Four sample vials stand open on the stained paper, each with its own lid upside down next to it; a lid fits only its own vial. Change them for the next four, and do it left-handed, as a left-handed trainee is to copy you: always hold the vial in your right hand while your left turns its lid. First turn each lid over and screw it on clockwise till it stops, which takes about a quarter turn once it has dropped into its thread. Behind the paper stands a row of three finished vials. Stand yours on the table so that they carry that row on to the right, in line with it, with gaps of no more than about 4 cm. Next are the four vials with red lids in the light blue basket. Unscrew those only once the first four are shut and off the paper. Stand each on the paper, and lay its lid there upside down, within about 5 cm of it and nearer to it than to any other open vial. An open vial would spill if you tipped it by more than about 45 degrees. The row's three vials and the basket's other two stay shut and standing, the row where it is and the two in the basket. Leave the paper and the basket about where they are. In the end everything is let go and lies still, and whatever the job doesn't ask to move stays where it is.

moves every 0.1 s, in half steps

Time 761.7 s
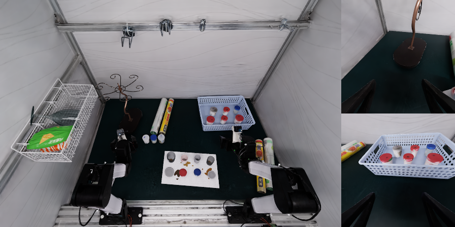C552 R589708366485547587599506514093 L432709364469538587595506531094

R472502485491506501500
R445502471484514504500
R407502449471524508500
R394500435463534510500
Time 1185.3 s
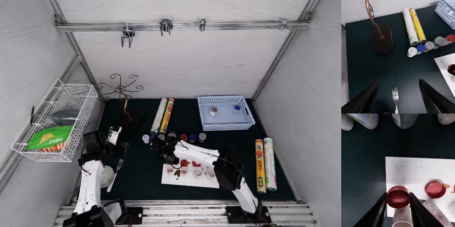C552 R502720333496599516600505497042 L438689346525569567594499466083

R524548502499508491490 L493502493496498505500
R521540502500508493490 L493500493
R523530501499508491490 L495498496
R522524499499508491490 L496498498
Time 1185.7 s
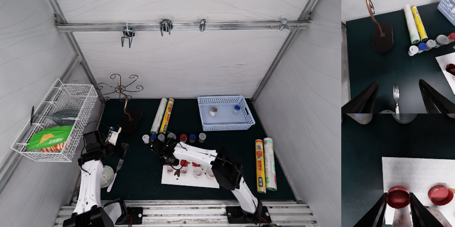C552 R502723333496599516600505496042 L437689345523571566594500467083

R523518501499508491490
R523518501499508491490
R524518500499508491490
R523518498497508490490
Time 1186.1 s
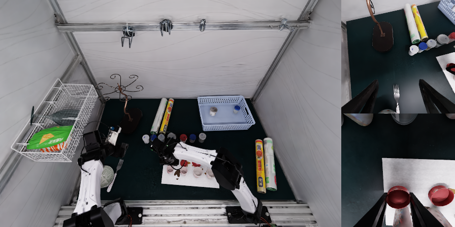C552 R502724334496598517600504495042 L437689345523571566594500467083

R522518496496506491490
R518514497497504492490
R514508495498502494490
R510502497
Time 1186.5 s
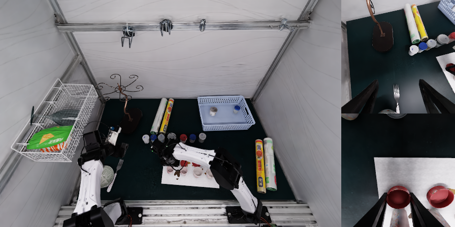C552 R504726333500599516600501494042 L437689345523571566594500467083

R506500498
hold
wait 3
R498500501
R498502501
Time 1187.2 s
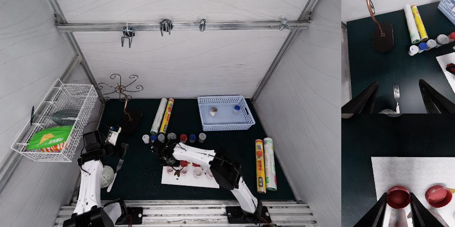C552 R504726333501599516600500493042 L437689345523571566594501467083

R498502501500500503523
R498504501500500503523
R498504501500500503516
R494504499
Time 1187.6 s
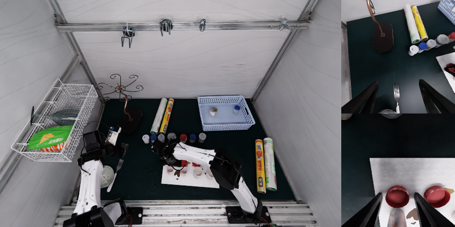C552 R505726333502599516600500493063 L437689345523571566594501467083

R494504499
R494502499
R494488499
R494472499
R494446499
R496418498
R505396504502498503500
R518388504504498505500
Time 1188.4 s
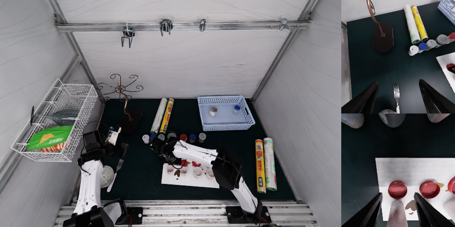C552 R505720333503599515600498493063 L437689345523571567594501467083

R565396512511496505500
R602406522518494504500
R637422532524492502500
R641432546531490505500
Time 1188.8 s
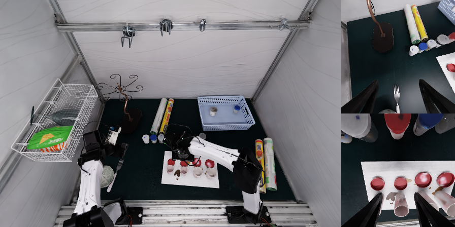C552 R524709335504598519600497492063 L437689345523571567594501467083

R639440553535488504500
R633444555536486506500
R630442557539484506500
R631442559540482504500
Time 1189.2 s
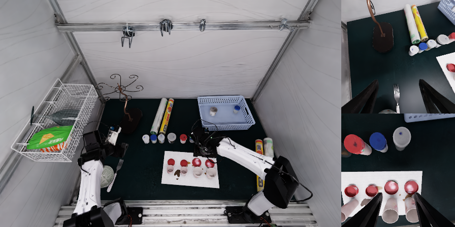C552 R551704340504595531600498492063 L437689345523571567594501467083

R631440559540480504500
R629440560540480501500
R625442558538478502500
R616444555536474502500
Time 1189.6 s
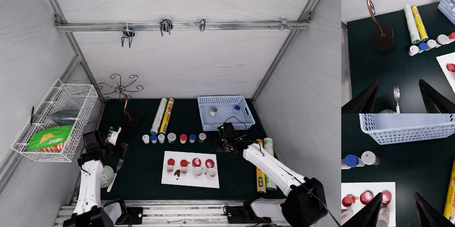C552 R578698346505590544600498492063 L437689345523571567594501467083

R581452548531474502500
R546456541527472503500
R505464531521474502500
R486470525518478504500
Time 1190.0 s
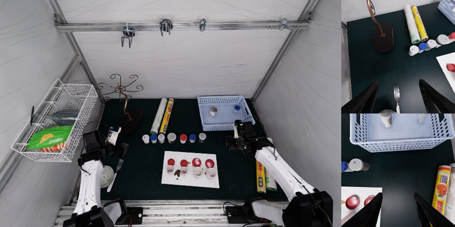C552 R589696349504587550600497497063 L437689345523571567594501467083

R480472520515484504500
R483472517515488507500
R484472516515492507500
R484472516515492507500
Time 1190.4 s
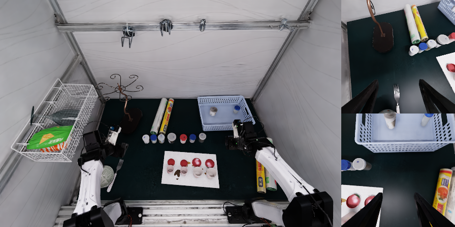C552 R588695350501585552600498501063 L437689345523571567594501467083

R488476514512494503500
R493484510507496503500
R495492506
R498496504
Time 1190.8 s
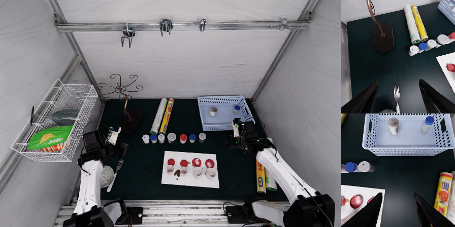C552 R587693351499583555600500503063 L437689345523571567594501467083

R498496504
R500496503
R500496503
R500496503
R500496503
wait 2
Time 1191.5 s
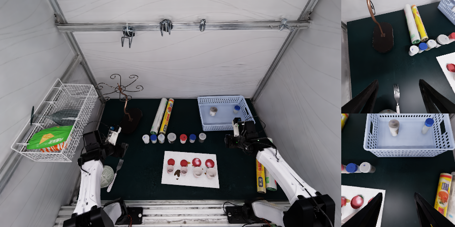C552 R587692352498583556600500503063 L437689345523571567594501467083

hold
R502504499
R502504499
hold
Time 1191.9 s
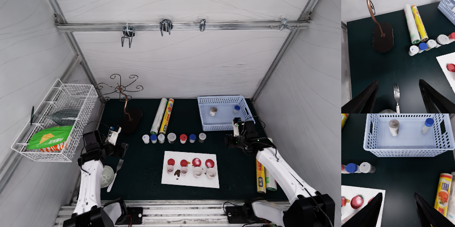C552 R587692352498583556600500503063 L437689345523571567594501467083

hold
hold
hold
hold
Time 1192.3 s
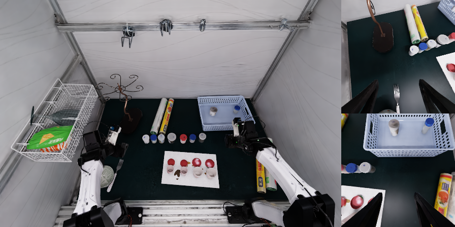C552 R587692352498583556600500503063 L437689345523571567594501467083

hold
hold
hold
hold
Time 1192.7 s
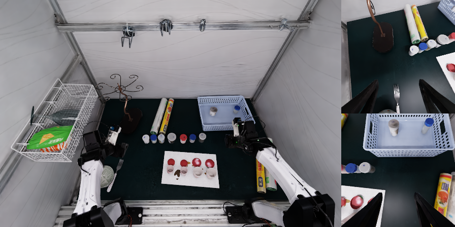C552 R587692352499583556600500503063 L437689345523571567594501467083

done
